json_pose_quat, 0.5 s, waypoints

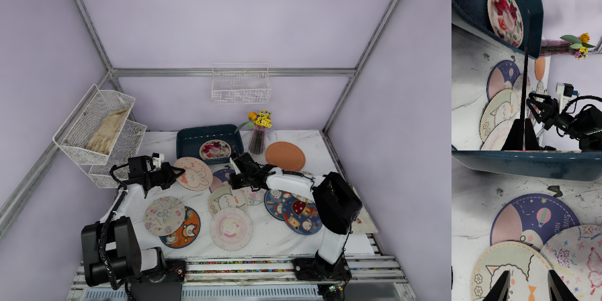R 340 12 88, 41 39 -82, 39 -89 -23, 39. L 335 232 177, 55 -71 -44, 14 -44 89, 3. Camera -131 58 877, 64 -1 -77, -2 -100 0
{"right": {"position": [0.340, 0.012, 0.088], "rotation": [0.167, -0.941, -0.165, -0.246], "gripper": 0.039}, "left": {"position": [0.335, 0.232, 0.177], "rotation": [0.485, 0.822, 0.210, 0.210], "gripper": 0.003}}

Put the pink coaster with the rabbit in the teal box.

{"right": {"position": [0.341, 0.013, 0.089], "gripper": 0.038}, "left": {"position": [0.535, 0.167, 0.176], "rotation": [0.485, 0.830, 0.192, 0.199], "gripper": 0.000}}
